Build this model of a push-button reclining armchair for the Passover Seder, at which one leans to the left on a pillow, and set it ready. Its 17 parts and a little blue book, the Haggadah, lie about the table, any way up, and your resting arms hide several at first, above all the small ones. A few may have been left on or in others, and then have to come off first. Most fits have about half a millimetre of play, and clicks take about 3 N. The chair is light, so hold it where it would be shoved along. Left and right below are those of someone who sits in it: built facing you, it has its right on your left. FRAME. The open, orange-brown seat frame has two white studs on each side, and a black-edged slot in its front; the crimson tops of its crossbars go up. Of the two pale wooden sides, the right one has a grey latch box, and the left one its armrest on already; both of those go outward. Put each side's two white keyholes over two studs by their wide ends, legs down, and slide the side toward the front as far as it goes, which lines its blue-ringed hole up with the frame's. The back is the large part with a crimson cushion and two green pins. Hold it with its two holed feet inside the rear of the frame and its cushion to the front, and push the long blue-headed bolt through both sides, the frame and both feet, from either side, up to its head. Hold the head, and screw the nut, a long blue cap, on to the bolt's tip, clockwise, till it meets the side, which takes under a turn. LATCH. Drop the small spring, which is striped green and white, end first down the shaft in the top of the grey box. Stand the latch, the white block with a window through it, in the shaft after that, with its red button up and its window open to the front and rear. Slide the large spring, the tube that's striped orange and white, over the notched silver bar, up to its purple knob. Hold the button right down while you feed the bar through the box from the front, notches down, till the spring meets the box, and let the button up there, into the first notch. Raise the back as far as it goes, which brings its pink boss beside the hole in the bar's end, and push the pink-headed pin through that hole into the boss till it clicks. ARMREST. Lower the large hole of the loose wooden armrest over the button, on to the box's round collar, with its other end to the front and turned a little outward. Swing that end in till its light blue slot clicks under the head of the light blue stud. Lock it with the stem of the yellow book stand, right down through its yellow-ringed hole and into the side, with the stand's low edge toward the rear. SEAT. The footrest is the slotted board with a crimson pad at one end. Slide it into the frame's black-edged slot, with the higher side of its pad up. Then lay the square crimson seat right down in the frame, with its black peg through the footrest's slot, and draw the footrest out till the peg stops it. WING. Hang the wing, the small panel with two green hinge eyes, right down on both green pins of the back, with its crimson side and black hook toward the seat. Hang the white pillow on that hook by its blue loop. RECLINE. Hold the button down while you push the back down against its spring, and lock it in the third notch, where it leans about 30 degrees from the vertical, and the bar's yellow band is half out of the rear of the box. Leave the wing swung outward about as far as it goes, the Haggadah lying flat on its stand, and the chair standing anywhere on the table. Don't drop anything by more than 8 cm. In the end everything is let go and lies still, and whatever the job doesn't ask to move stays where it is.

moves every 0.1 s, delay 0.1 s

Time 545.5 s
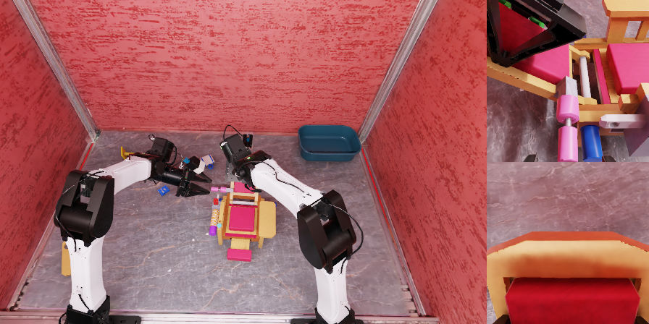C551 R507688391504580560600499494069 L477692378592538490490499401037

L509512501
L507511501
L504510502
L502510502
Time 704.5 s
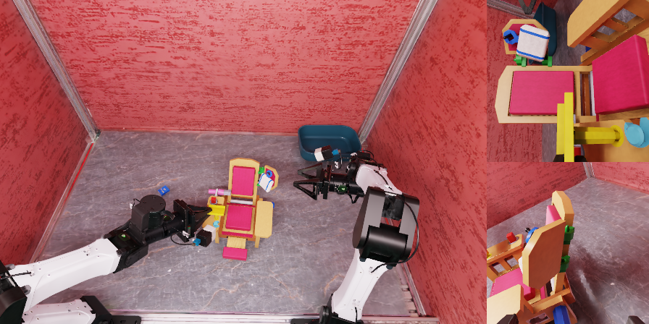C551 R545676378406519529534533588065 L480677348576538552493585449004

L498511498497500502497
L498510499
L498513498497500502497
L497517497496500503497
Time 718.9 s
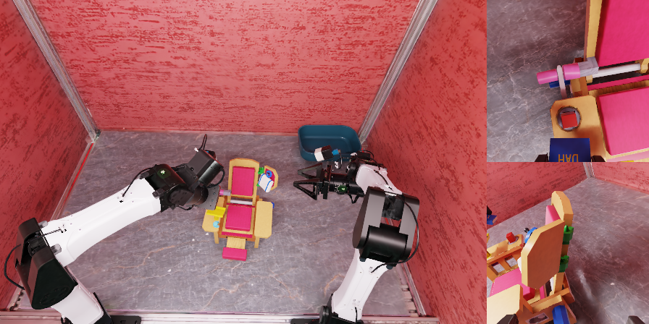C551 R545676378406519529534533588065 L480671356521585548596492472025

L497493495501490505490
L498494496502492505490
L501494497502493504490
L503493498503495503490
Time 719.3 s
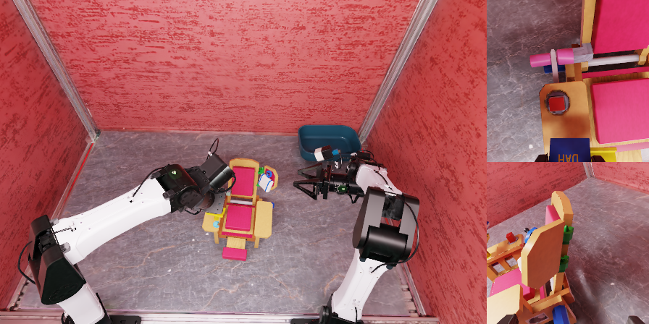C551 R545676378406519529534533588065 L483671352515588546597494478025

L500492500504495503490
L499492501504496503490
L500493502505496503490
L500494502505497503490
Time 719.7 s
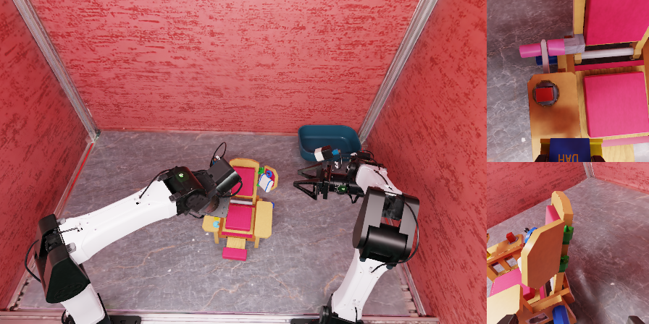C551 R545676378406519529534533588065 L485672350514588545598494480025

L499494502505497503490
L497493504505497503490
L496493505505497503490
L495493506505497503490
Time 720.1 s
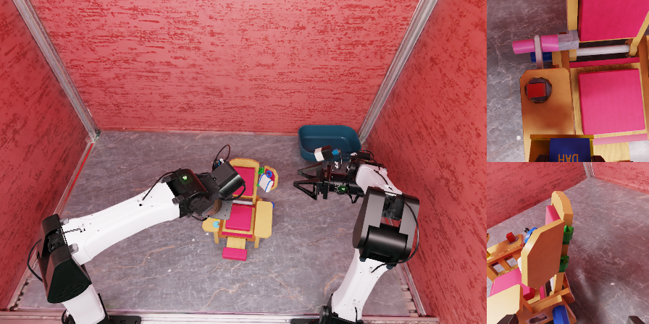C551 R545676378406519529534533588065 L486673349514588545598494481025

L495492506505497503490
L495492506505498503490
L495492506505498503490
L496492505504498502490
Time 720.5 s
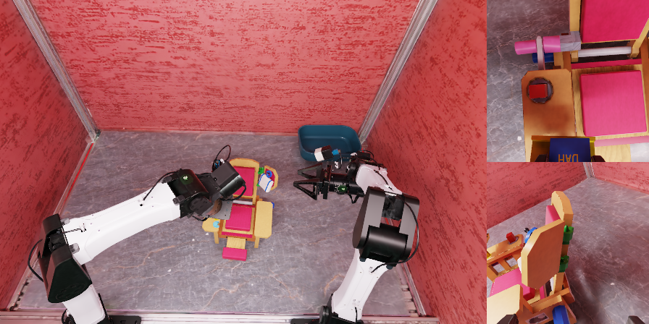C551 R545676378406519529534533588065 L486673349513588546598495482025

L497494504503499502490
L498496502
hold
hold
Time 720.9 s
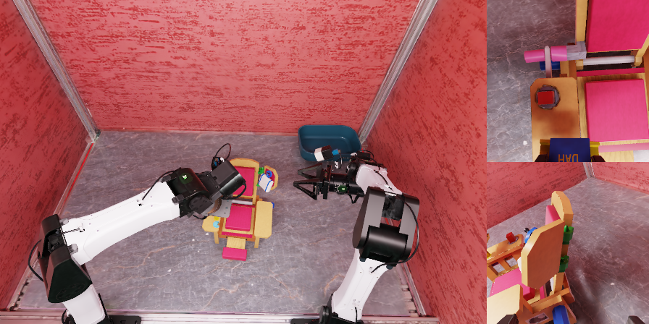C551 R545676378406519529534533588065 L485671350511586549598497483025

hold
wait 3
L501503497500502499490
L501506494499503499490
L501506494499503499490
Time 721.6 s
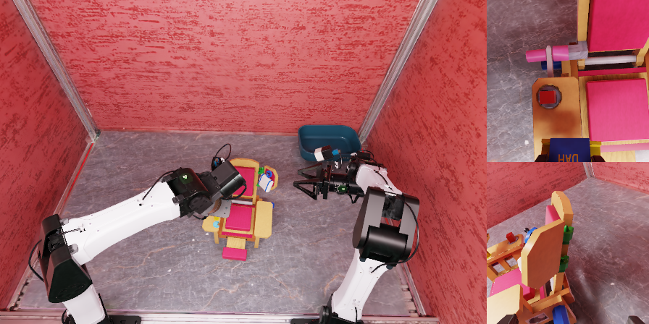C551 R545676378406519529534533588065 L485671350510586549598498483025

L500506493499503499490
L500504493500503498490
L500503493500503497490
L500501493500502497490
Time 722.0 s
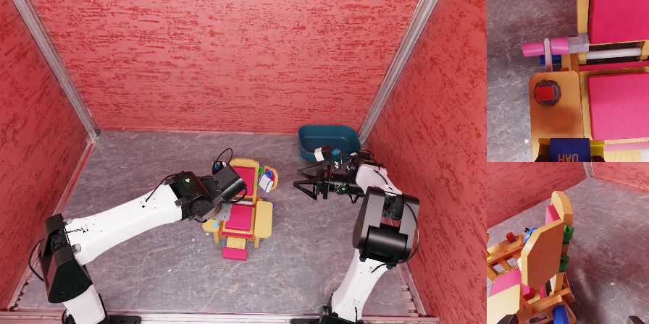C551 R545676378406519529534533588065 L485674349509587548598499482025

L500500493500502497490
L499501492500502498490
L499502493
L498503494
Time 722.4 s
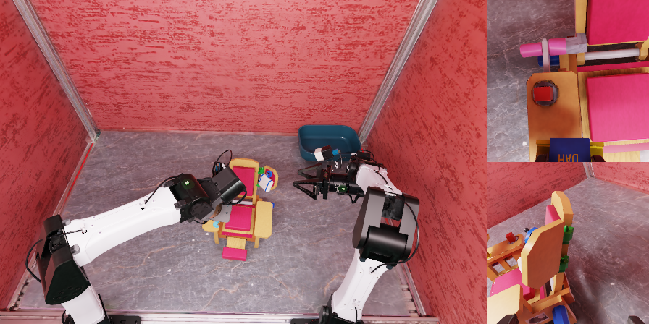C551 R545676378406519529534533588065 L485674349511586549598499481025

L498503494
L498503494498502498490
L497503493498502499490
L497502493498502499490
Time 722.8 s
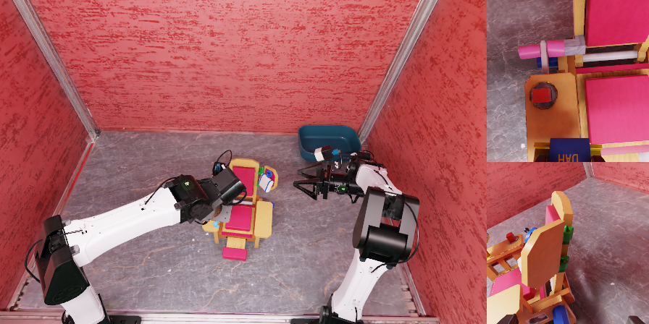C551 R545676378406519529534533588065 L486675350511586550598498481025

L496502492497502499490
L497502492497502499490
L497502493497501499490
L498503494
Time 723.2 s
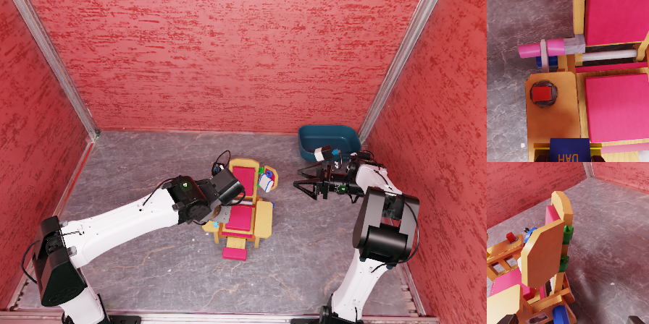C551 R545676378406519529534533588065 L485674349512586550598497481025

L498503496
L498504497
L498504497
L499504497
L499504497
L499504497
L499503498
L500503498
L500503498
L500503498
L500503498
L500503498
L499503498
L499503498
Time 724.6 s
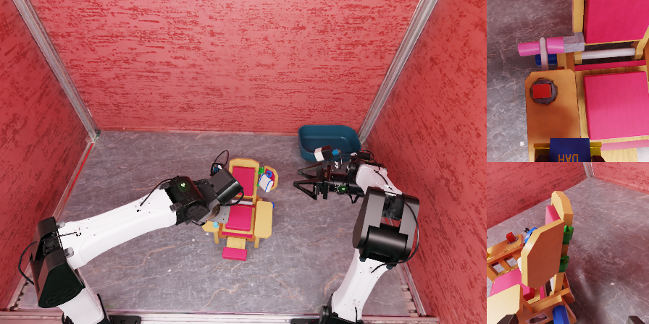C551 R545676378406519529534533588065 L485674349513586550598496480025

L499503498
L499503498
L499501499501500501490
L499499499503499500490
L499497499504498499490
L499496499505497499490
L499495498505497500490
L499495496504498500490
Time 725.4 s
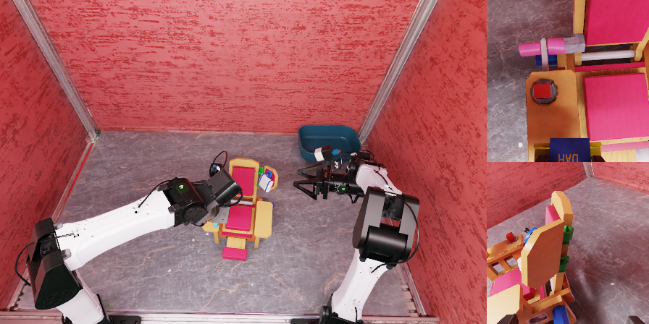C551 R545676378406519529534533588065 L485674348514585551598495481025

L499494495503498500490
L499494493
L499494494
L499494495
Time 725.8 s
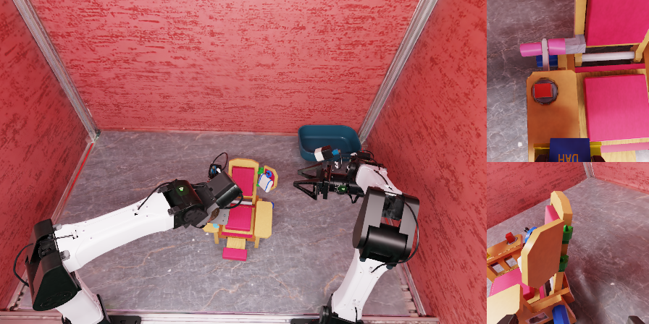C551 R545676378406519529534533588065 L485674348514584552598495483025

L499494496
L499494497
L499494498
L499495500
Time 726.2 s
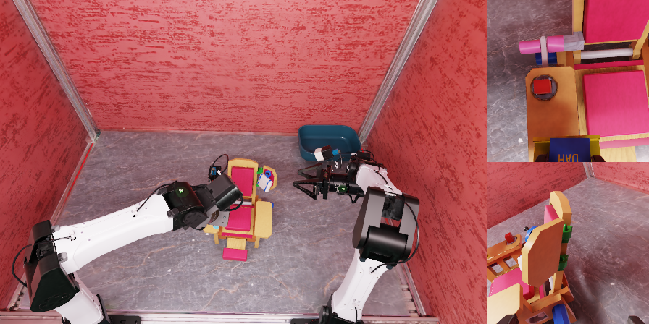C551 R545676378406519529534533588065 L485674346513585552598496482025

L500493508504499499490
L501493508504499498490
L501493508504499498490
L500494507504499499490
L501494506504499499490
L501494506504499499490
L501494506503499499490
L501494506503499499490
L502494505503500498490
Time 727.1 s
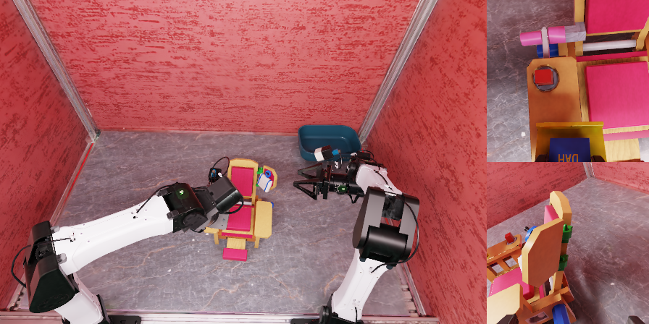C551 R545676378406519529534533588065 L484674345512585551598497482025

L503495504503500498490
L503495503
L501497502
hold
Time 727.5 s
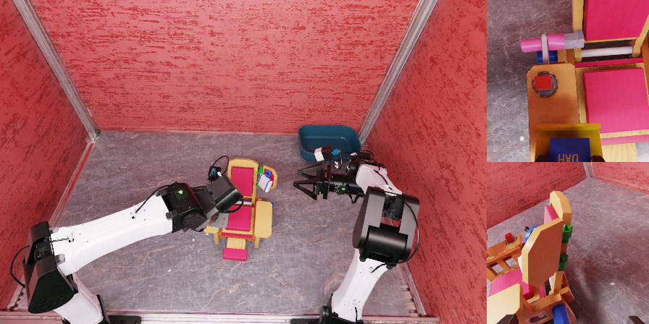C551 R545676378406519529534533588065 L485673346513584553598496483025

hold
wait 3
L499502500498499501490
L499503501496499501490
L499504501495499501490
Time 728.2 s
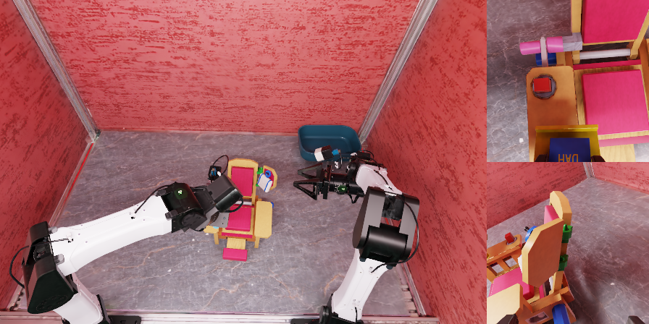C551 R545676378406519529534533588065 L485673346514583554598496482025

L500504501494499501490
L502506500493499501490
L504509499492499502490
L503512499493499502490
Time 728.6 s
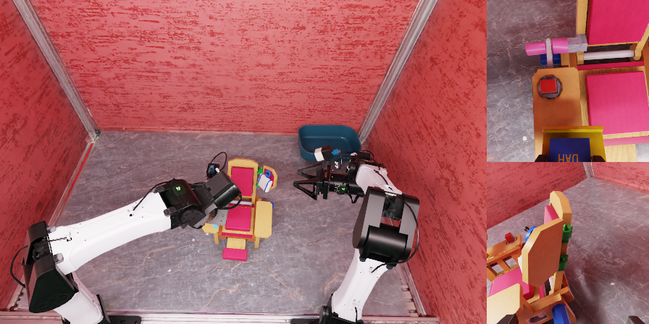C551 R545676378406519529534533588065 L484672347513584552598496483025

L503513499494499502490
L502511499495499501490
L502510499495499501490
L502510499496499501490
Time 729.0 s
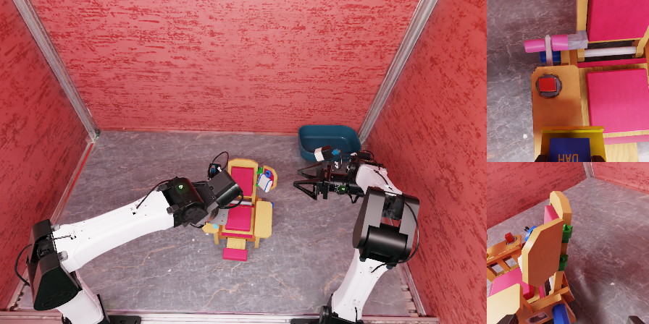C551 R545676378406519529534533588065 L484672346512585551599496483025

L503510499496499501490
L503509499496499501490
L503508499496500500490
L502503500
hold
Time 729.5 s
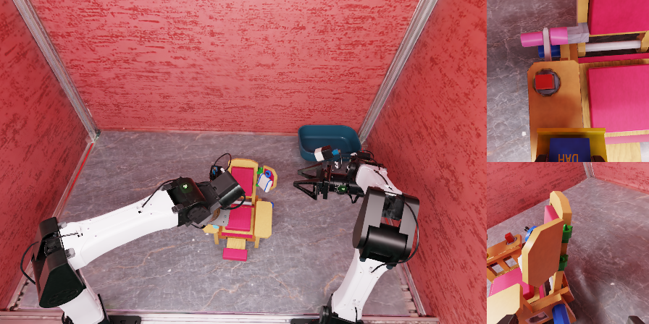C551 R545676378406519529534533588065 L484675346510587548599497484025

hold
hold
hold
hold
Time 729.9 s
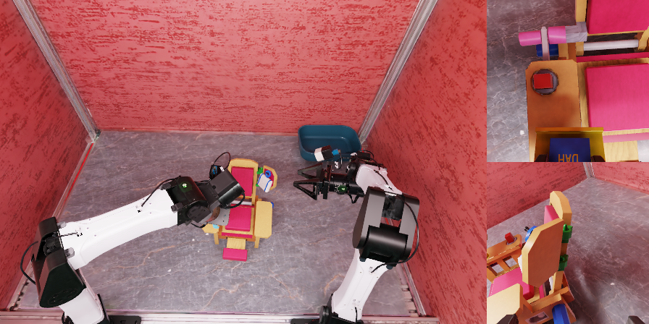C551 R545676378406519529534533588065 L485675346511588547599496484025

L500501501
hold
L500501502
L501502503500500501490
L501501502
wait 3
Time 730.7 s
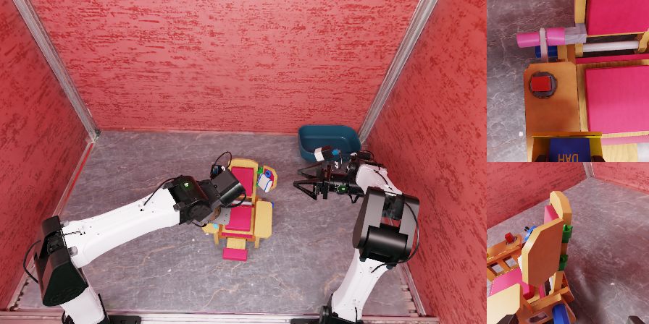C551 R545676378406519529534533588065 L485675347511588547599496484025

L499500500500500501518
L499500500500500501518
L499500500500500501513
hold
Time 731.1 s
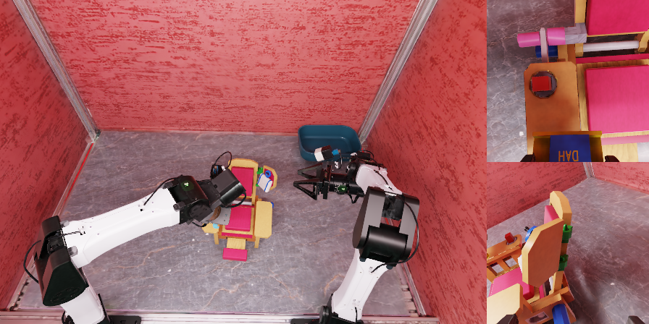C551 R545676378406519529534533588065 L485675347511588547599497484041

hold
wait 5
L500493498
L500487494501501500500
L497478490501503500500
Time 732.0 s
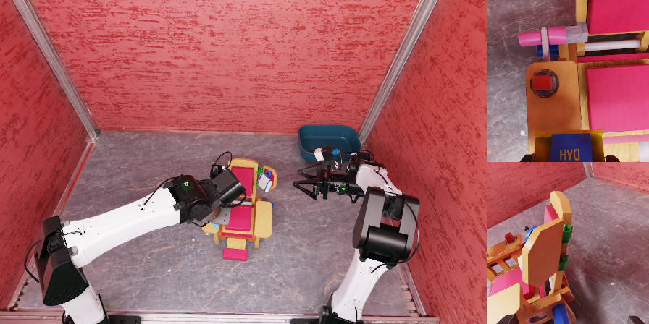C551 R545676378406519529534533588065 L485674347510588547599497484041

L492472485500506500500
L482464480500509500500
L473456475501512499500
L467456474501514498500
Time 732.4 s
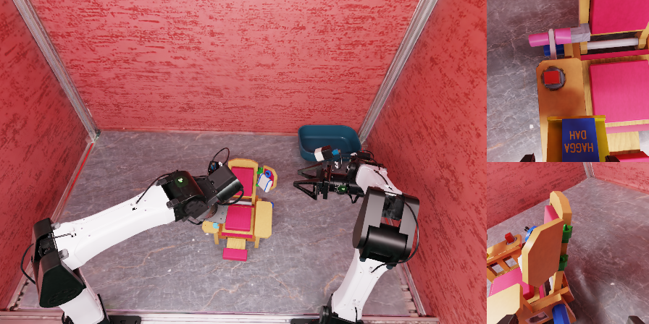C551 R545676378406519529534533588065 L482668345510588546598499481041

L464461474500515498500
L468476481498512500500
L476489484497510501500
L484498487496508502500
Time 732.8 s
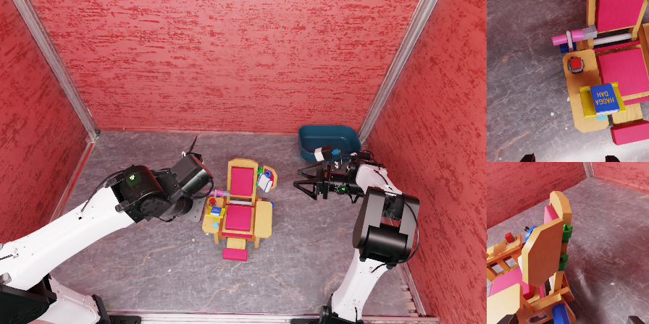C551 R545676378406519529534533588065 L472655340518586548596496471041

L489500489497507501500
L490499490498506500500
L489496490498505499500
L487494491499504499500
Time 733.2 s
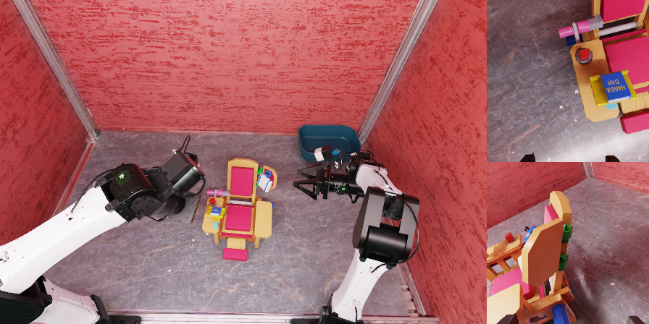C551 R545676378406519529534533588065 L468654339518587546594498467041

L490495492499503499500
L494496492499503498500
L497498493499503498500
L498498494499503498500
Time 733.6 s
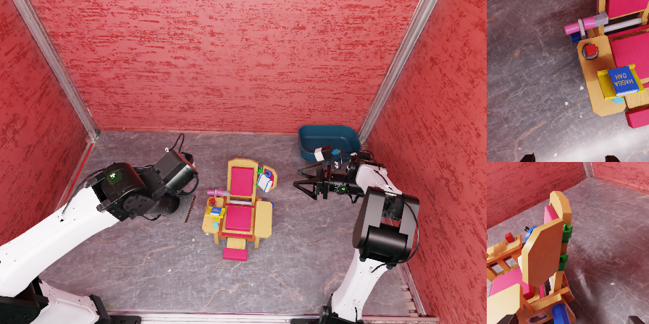C551 R545676378406519529534533588065 L466653338517588545594499466041

L498498494499502498500
L499498494499502497500
L499498495
L499500496
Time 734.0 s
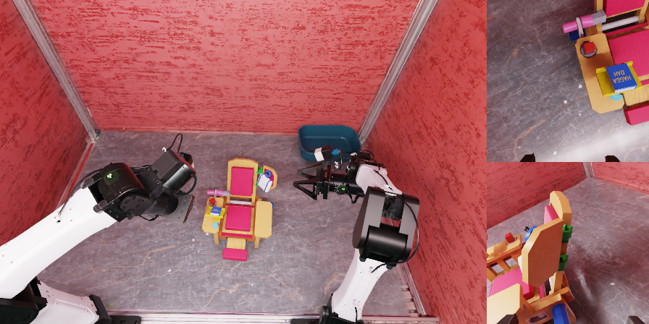C551 R545676378406519529534533588065 L465652338519588544594497465041

L501502499
L501503500
L501502501
hold
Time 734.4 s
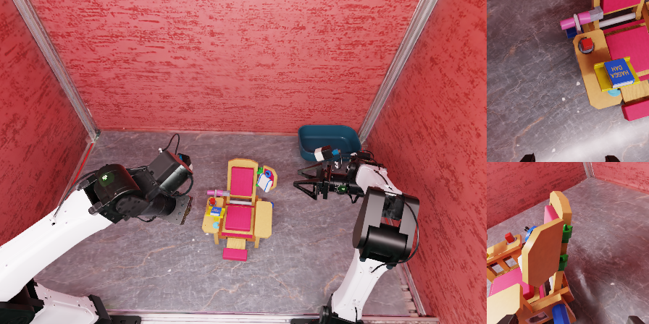C551 R545676378406519529534533588065 L465653337520588543593496464041

L501500502
L501500502
L501500502
hold
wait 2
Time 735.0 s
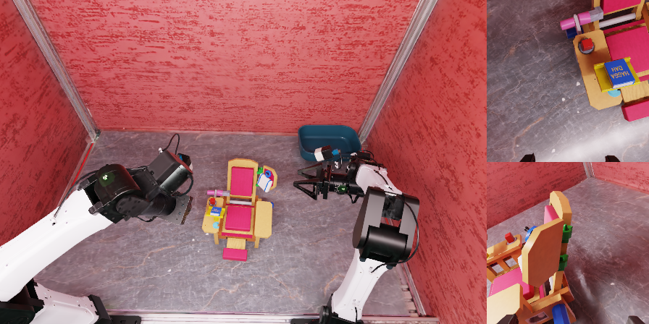C551 R545676378406519529534533588065 L465653337521588544593496464041

hold
hold
hold
hold
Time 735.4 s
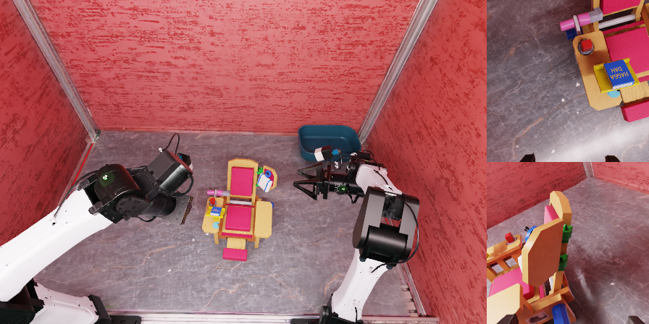C551 R545676378406519529534533588065 L465652337521588544593496464041

hold
hold
hold
hold
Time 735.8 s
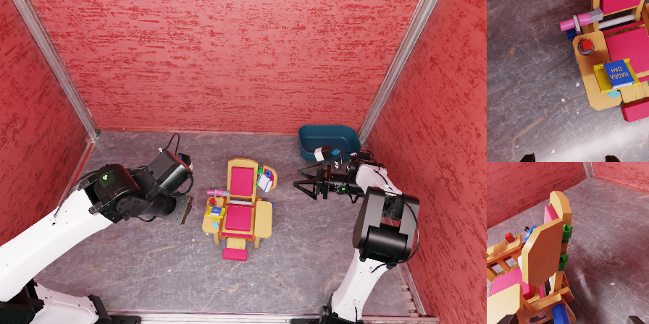C551 R545676378406519529534533588065 L465653337521588544593496464041

hold
hold
hold
hold
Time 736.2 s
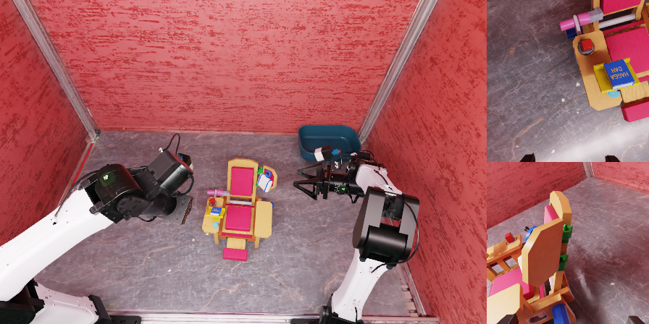C551 R545676378406519529534533588065 L465653337521588544593496464041

done
